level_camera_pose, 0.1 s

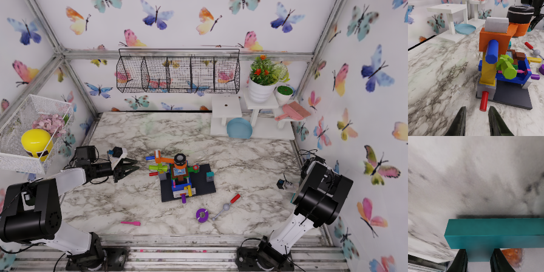R 442 863 337, 21 96 -17, 56 2 83, 24. L -286 743 447, 85 34 39, 42 0 -91, 29. Camera 881, 1 77 63, 100 -1 0
R610716334521596483556502583024 L429686362585534539542500409029

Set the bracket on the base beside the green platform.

R607709339517598490555499583000 L431672368586532540537517409039
